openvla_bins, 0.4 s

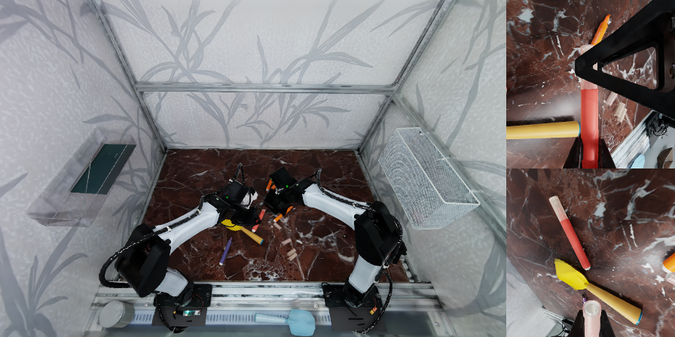R 51 168 868, -51 44 74, 75 64 13, 14. L 15 210 822, 60 42 68, 78 -13 -61, 14. Camera 884, 1 -63 -78

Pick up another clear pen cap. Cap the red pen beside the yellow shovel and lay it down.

136 113 143 146 144 132 103 124 152 127 103 126 138 0
